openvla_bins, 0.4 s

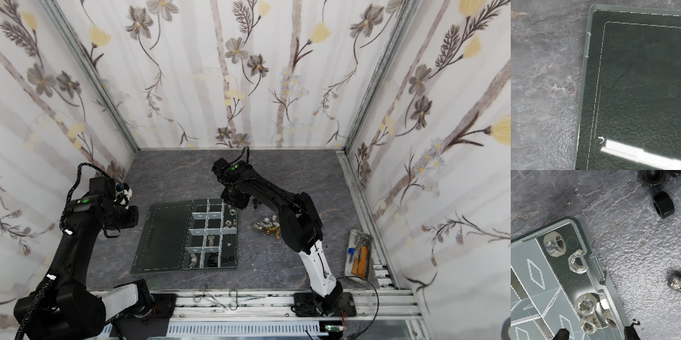R -76 137 890, -7 52 85, 93 35 -13, 32. L -438 182 793, -5 36 93, 99 -13 10, 20. Camera 887, 0 -64 -77

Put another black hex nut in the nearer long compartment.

159 108 155 115 159 158 86 128 128 128 128 128 128 54
